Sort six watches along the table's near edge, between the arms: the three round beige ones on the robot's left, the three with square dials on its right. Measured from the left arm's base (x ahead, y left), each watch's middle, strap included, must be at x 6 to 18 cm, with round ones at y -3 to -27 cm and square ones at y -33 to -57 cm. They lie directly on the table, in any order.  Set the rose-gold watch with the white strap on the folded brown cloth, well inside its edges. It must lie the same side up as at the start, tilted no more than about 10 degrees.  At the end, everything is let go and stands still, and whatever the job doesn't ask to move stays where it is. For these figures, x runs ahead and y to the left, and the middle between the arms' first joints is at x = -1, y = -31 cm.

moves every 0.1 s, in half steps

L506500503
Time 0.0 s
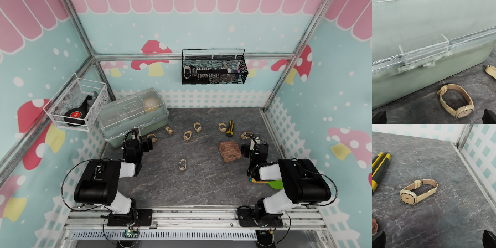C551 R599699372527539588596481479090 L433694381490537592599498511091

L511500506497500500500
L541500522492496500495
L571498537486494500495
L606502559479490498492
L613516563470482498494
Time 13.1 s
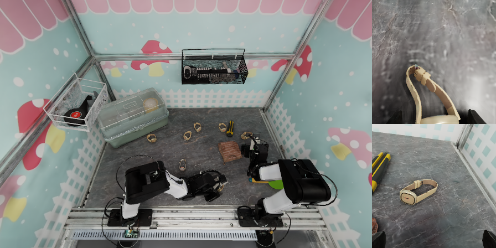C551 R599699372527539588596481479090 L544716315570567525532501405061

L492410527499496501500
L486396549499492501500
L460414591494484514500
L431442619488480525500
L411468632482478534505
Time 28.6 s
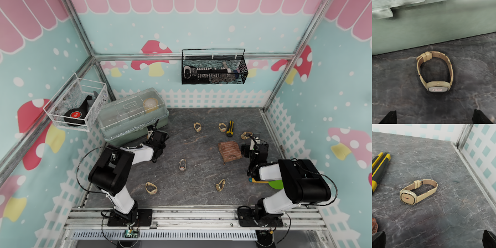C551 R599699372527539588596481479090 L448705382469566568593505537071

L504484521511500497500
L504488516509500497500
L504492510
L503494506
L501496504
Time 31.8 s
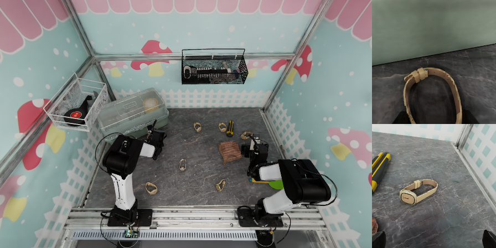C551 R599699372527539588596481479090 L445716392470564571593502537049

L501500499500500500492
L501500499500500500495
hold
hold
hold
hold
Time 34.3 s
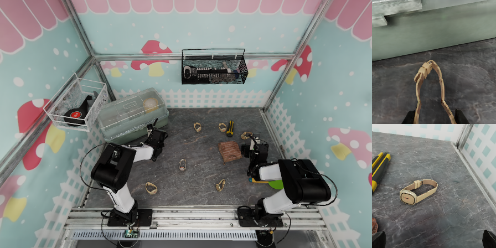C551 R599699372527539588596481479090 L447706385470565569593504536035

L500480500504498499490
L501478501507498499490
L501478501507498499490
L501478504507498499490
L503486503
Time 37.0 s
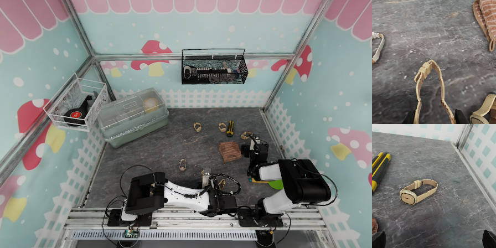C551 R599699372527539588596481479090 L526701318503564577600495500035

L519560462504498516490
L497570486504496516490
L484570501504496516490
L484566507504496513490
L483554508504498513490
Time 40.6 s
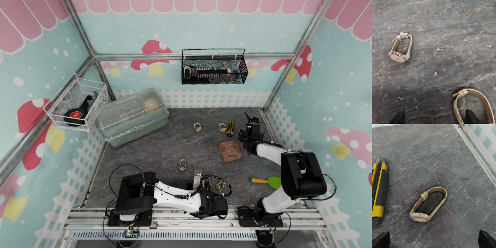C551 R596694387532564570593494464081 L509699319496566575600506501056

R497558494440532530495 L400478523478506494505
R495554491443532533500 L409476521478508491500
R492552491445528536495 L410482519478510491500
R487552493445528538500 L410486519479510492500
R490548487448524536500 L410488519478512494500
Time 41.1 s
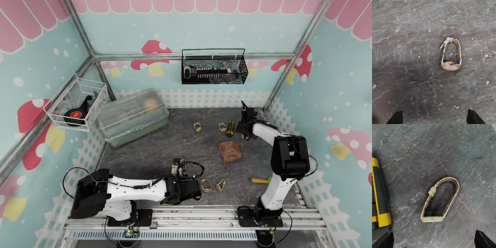C551 R594698395526585546586500450075 L485696325495574567600505501060

R489546483454522533500 L408490519478514494500
R489540471463516525500 L408492519478516494506
R492534469470510518500 L408494516479518495506
R495526469477506511500 L411498514479520498505
R496520476483504508500 L413502514479522498500
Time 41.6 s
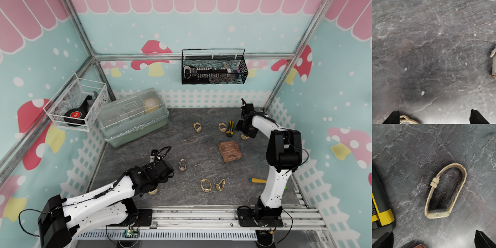C551 R593702394519593531582503443075 L460694331495582558600503504066

R499516482487504504500 L415506515479526498500
R502516484489504503500 L418506515480528497500
R502514487489502503500 L423506518482532495500
R502514490491502503500 L429504521485536493500
R502508493 L441502526489538491505
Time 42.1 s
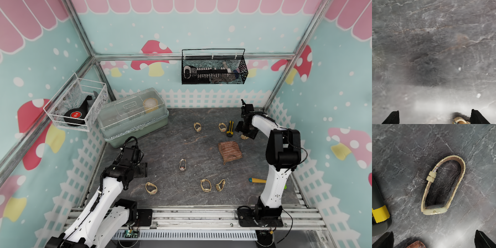C551 R593703393518595527582501442075 L435698333492590542600505507067

R500502494 L453494534496538490505
L481482538506536492500
L498472541514532492500
L510466540521526493500
L512466538521518493500
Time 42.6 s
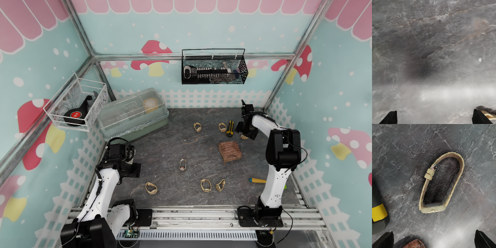C551 R593704392517595526581501442075 L429701333499594533600503494070

L511468534520512495500
L511468534520508495500
L508468534520506495500
L508468534520504495500
L505470531518504496500
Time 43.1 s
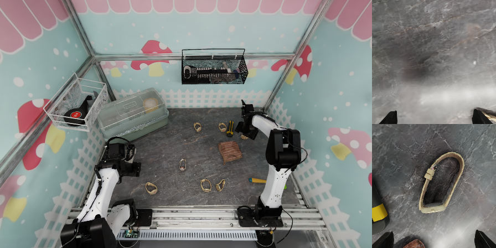C551 R593704392517595526581501442075 L429699335502593536600502491070

L505478523514502497500
L501488513509502497500
L501496504
hold
hold
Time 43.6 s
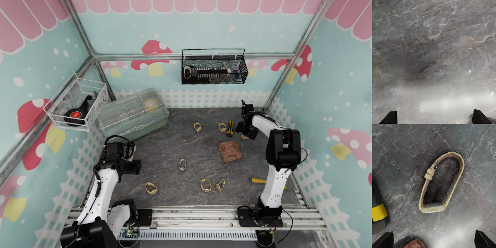C551 R593704392517595526581501442075 L430697338504591541600500490070

hold
R503506506
R505514509
R511530517
R516548523
R518560522
R514560520
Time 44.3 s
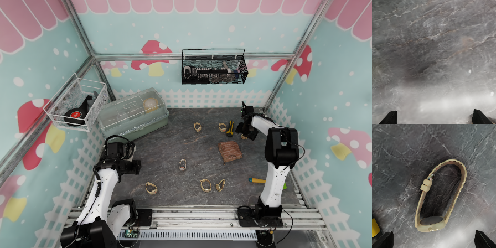C551 R595709395518595525580501440075 L430697338504591541600500490070

R508546517
R503538511501494499500
R500532506500494500500
R501532499497494500500
R500530494494496500493
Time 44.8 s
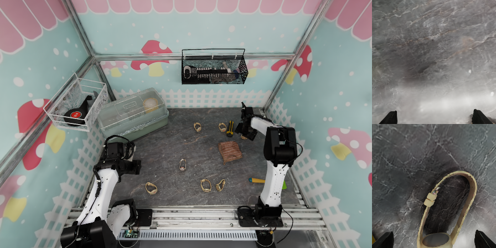C551 R596713398517594529581503441073 L430697338504591541600500490070

R500528492494496500493
R500526492493496498486
R502524490493496498486
R502524490493496498489
R502524490494496500495
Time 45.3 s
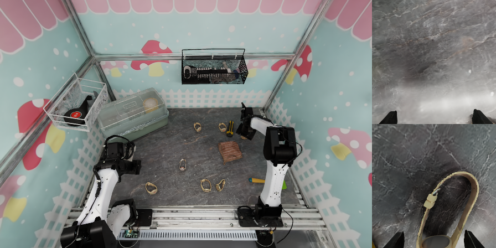C551 R596714397517594528581502442054 L430697338504591541600500490070

R500520492494498500500
R502514493
R500506497
hold
R500498500500500500493
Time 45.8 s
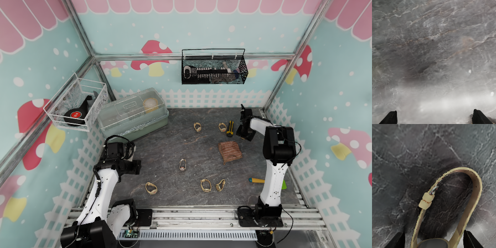C551 R596716397517595526582501442051 L430697338504591541600500490070

R500498500500500500493
R500498500500500500493
hold
hold
hold
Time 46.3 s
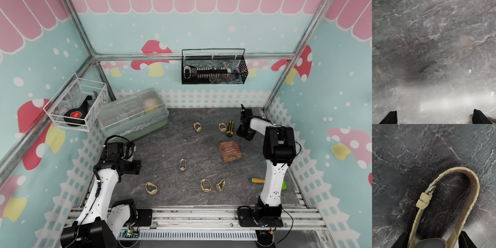C551 R596716397517595526582501442043 L430697338504591541600501490070

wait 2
R500498500500500500493
R500500500500500500493
R500498500500500500486
R500500500500500500489
R500498500500500500492
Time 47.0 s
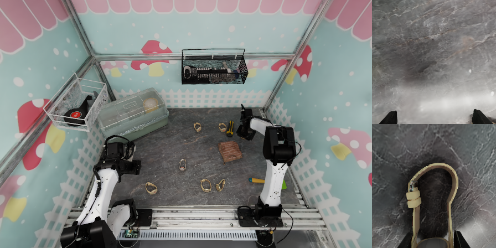C551 R596716397517595526582501442034 L430697338504591541600501490070

R500498500500500500493
R500500500500500500493
R500494500
R499490499
R499470496
R497450491
R493428484
R489410480
R489412486508500500490
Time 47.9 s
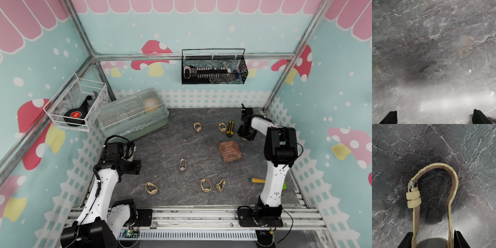C551 R596712393517596522582499442034 L430697338504591541600501490070

R492424494510502499490
R493450498507502499490
R493468501
R494470506507502499490
R494470508508502500490
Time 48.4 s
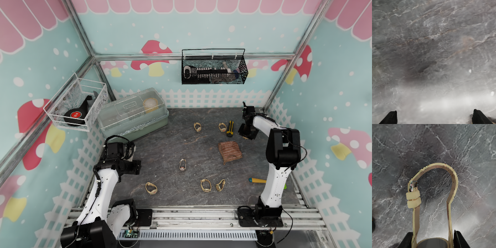C551 R595707391517596522582499443034 L430697338504591541600501490070

R496470510508502500490
R496470510508502500490
R496470510508502500490
R496472510508500500490
R500480508507500499490
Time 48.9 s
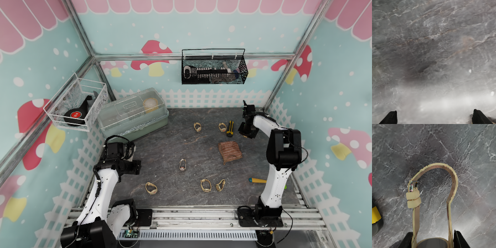C551 R595705392517595525582501442034 L430697338504591541600501490070

R501492504
hold
R501504501
R501504501
R501504501
R501504501
R501504501
R501504501
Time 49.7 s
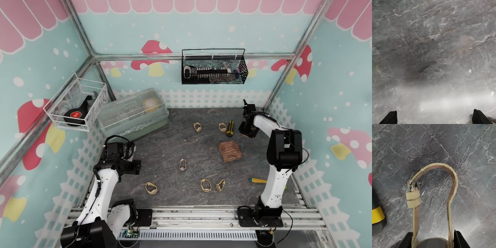C551 R595703392517595527582501442034 L430697338504591541600501490070

R501504501
R501504499
R501506499
R501506499
R499500493
R496494487
R485482459497498500490
R475470430497496500490
R463466397499494501490
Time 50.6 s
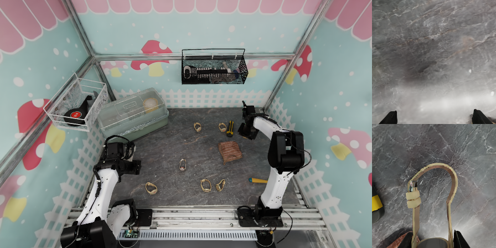C551 R592702387517595526583501444034 L430697338504591541600501490070

R457466383500494500490
R456478373500494500490
R457490375500496500490
R457500375500496500490
R457502377500496500490
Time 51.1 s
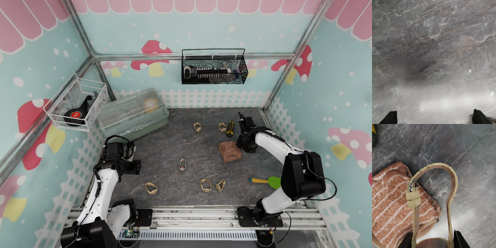C551 R582697361515595528587501450034 L430697338504591541600501490070

R457506377500496500490
R460508377
R465514371497500500490
R466520366494500500490
R469524364493502498490
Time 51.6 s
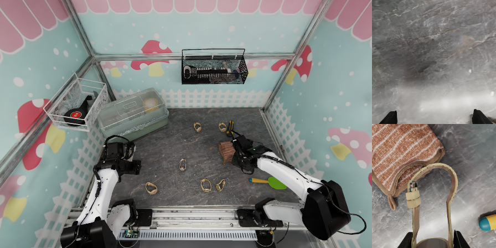C551 R571698338511594532590504458034 L430697338504591541600501490070

R472528364493504496490
R476532365492506494490
R483536367493508493490
R497546390493512493490
R508552412495516491490
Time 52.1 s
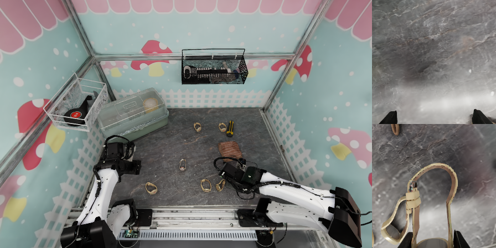C551 R560703314506595532594505466034 L430697338504591541600501490070

R521560450497520491490
R525564474499518493490
R521562491500514494490
R514556497502510496490
R508538500503506497504
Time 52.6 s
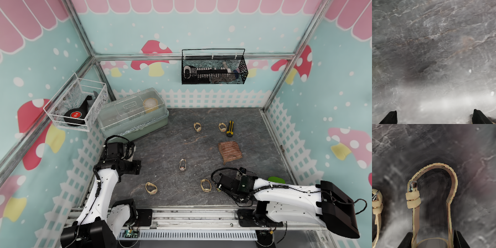C551 R562714309511595530591502459034 L430697338504591541600501490070

R507526502
R510514502502502496506
R516510499500502494500
R520510495497502491500
R523508495497502491500
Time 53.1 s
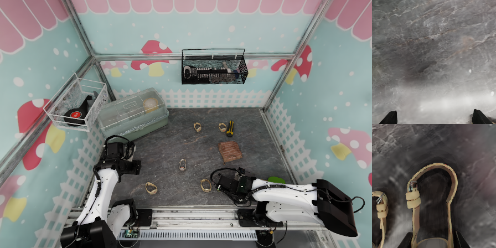C551 R560715310508595531591506459034 L430697338504591541600501490070

R524508493497502491500
R521508493497500491509
R517504495499500493500
R511502497
R509500497
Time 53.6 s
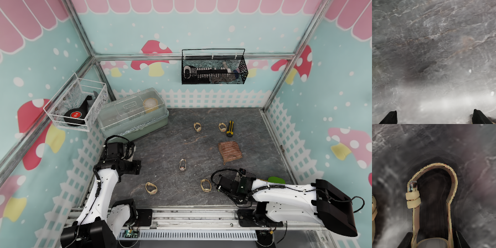C551 R562716309511594531591503459034 L430697338504591541600501490070

R506500497
R503500497499500499520
R501500499499500499520
R500500500500500500511
hold
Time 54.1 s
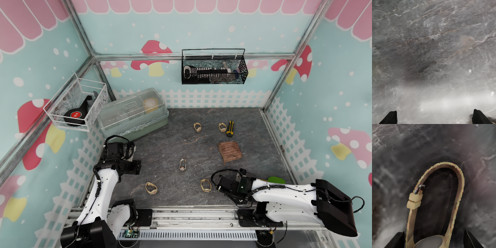C551 R563716309512594530591501459053 L430697338504591541600501490070

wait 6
R497494500
R499488501
R499460501
R496434504
R482418531504492502500
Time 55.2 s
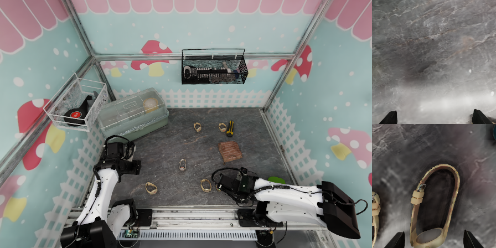C551 R562711310511594531591503459053 L430697338504591541600501490070

R478420552504486499500
R468438594506474492500
R453452625509460489500
R436462653514450492506
R420466668517442498506
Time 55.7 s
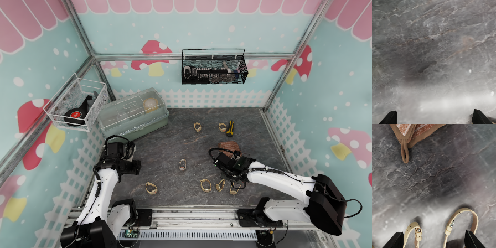C551 R557702329514593533595497469057 L430697338504591541600501490070

R410464678523438503506
R404464683525436506500
R401472683524436508505
R398478683522436509500
R396482683522438512505
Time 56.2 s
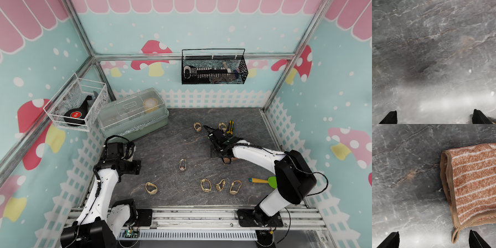C551 R546700362504590544600496498064 L430697338504591541600501490071

R396486683524438513500
R394490682524438516500
R396494680525438518500
R400496665524442516505
R406496651524444516505
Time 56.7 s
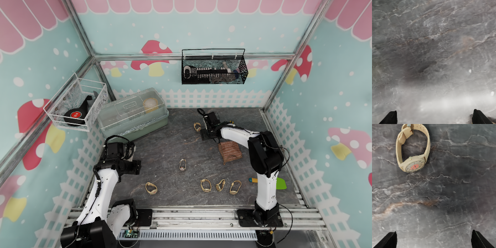C551 R533704396487586550596499527069 L430697338504591541600501490071

R423490607519456515500
R439486569515466513500
R455482534511476512500
R461480523510482513500
R466482519508486511500
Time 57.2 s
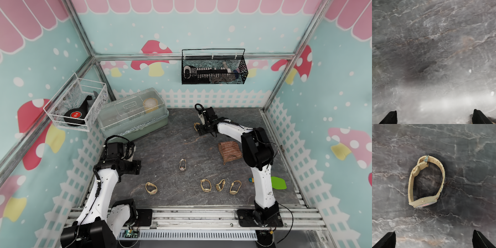C551 R528705405480584551592499539071 L430697338504591541600501490071

R468484519508490511500
R471484519508490511500
R471484519508490511500
R476486518507492510500
R483490514504496507500
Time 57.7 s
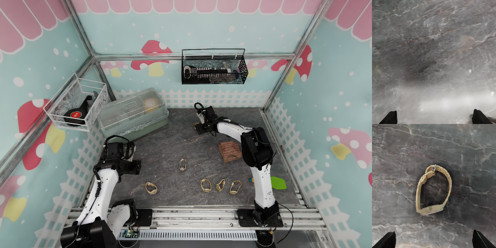C551 R525704406475582552591501542071 L430697338504591541600501490071

R490494507
hold
hold
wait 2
R498508504
R497516508
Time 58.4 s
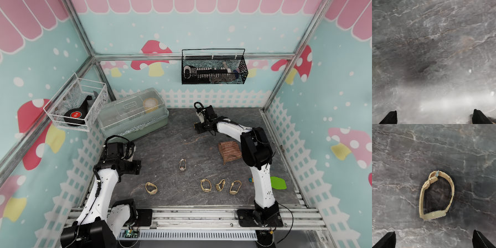C551 R524704408473581552590502543071 L430697338504591541600501490071

R491532520
R487542527
R485546528
R488546522
R491534514
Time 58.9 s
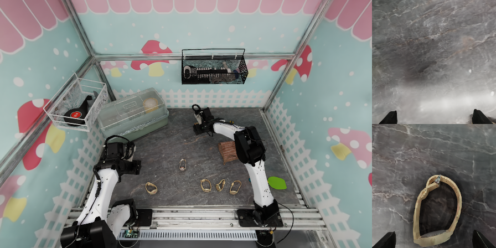C551 R522713412474582551590502543071 L430697338504591541600501490071

R493524510
R494510508
R496504507
R498502504504500502493
R499504501501500501493
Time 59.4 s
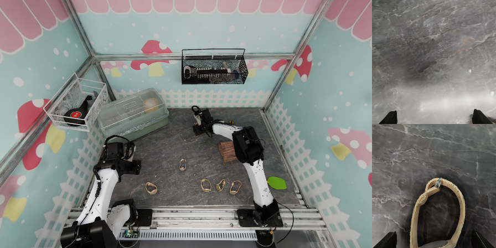C551 R521715413473581552590502544067 L430697338504591541600501490071

R500506500500500500486
R502508496499500499487
R500508494499500499492
R500508494
R502508496
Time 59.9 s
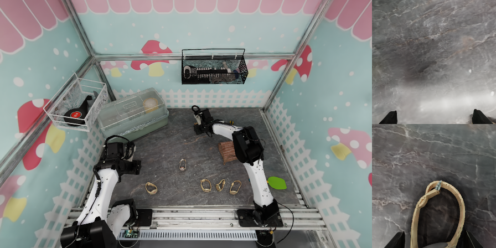C551 R521715414472580553590502544053 L430697338504591541600501490071

R504508496
R504508496
R503508494499500499493
R502508496499500499493
R503504497499500499492
R501502499500502500495
hold
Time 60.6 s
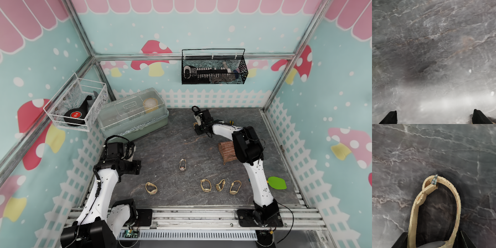C551 R521716413473581552590502544043 L430697338504591541600501490071

hold
hold
hold
R501500499499500501493
R501500499499500501493
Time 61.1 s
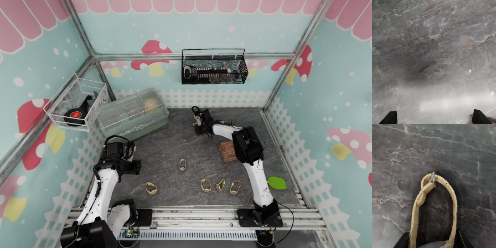C551 R521716413473581553590502544039 L430697338504591541600501490071

R501500499497500500487
R499500499499500499489
R501500499499500499491
R501500499499500499493
R501500499499500499493
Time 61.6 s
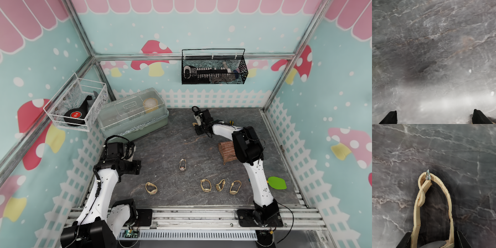C551 R521716413473580553590502544036 L430697338504591541600501490071

R500494497
R501490499
R499470496
R497450491
R495430483
R491412476
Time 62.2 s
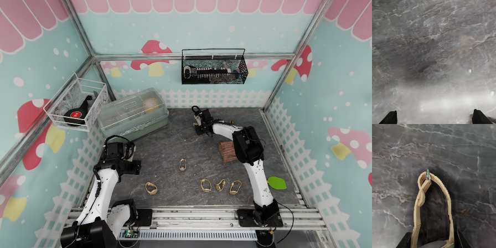C551 R522715411474583549590502543036 L430697338504591541600501490071

R488410479
R483410488510500504490
R487426498511500506490
R493444504510502504490
R496452507510502504490
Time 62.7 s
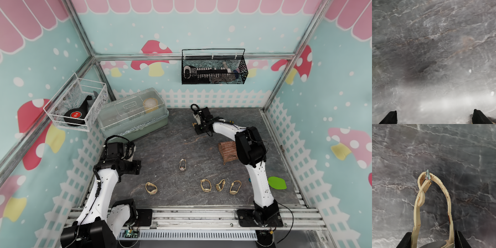C551 R520710408474584548590503544036 L430697338504591541600501490071

R496452507511502503490
R496450510511502503490
R496450510511502503490
R494454508511500503490
R493462507510500504490
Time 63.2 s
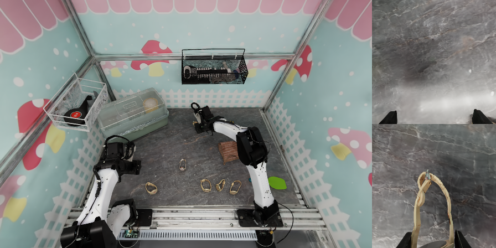C551 R520705408474582550590503543036 L430697338504591541600501490071

R494478506506500503490
R496496504
R500506503
R500508503
R500506503
R500506503
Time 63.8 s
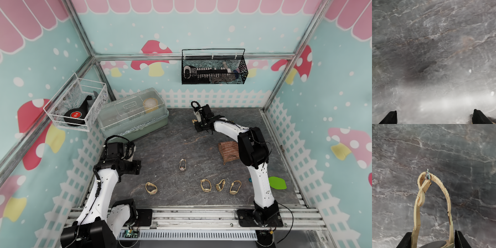C551 R520703409473581552590503543036 L430697338504591541600501490071

R500508503
R499508501
R500508500
R500508500
R500508500
R496494493
R493480484
R477466447499496499490
R459450411
R443446369500492500490
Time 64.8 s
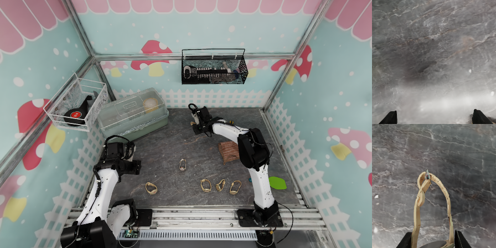C551 R515702401473582550589502545036 L430697338504591541600501490071

R433440351503492503490
R433454346504494502490
R437466353504498502490
R441480357504500502490
R444486357504500502490
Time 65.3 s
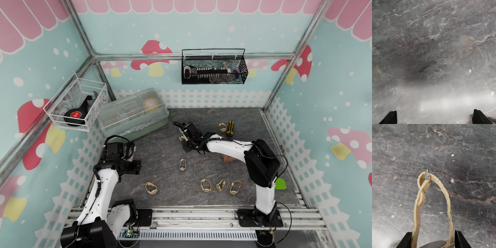C551 R499697368468582547584502554036 L430697338504591541600501490071

R445498359
R445508362504502504490
R445512362504504504490
R446510363504504504490
R445502367506504506490
